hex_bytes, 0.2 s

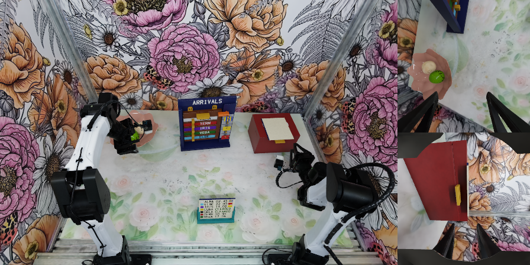R 431 761 562, -9 5 99, 1 -100 6, 39. L -241 679 528, 27 92 30, 27 23 -94, 80. Camera 887, 1 76 65, 100 -2 0

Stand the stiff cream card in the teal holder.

7FD7CB8A97FA7FD7EF9078008008008008008001DC
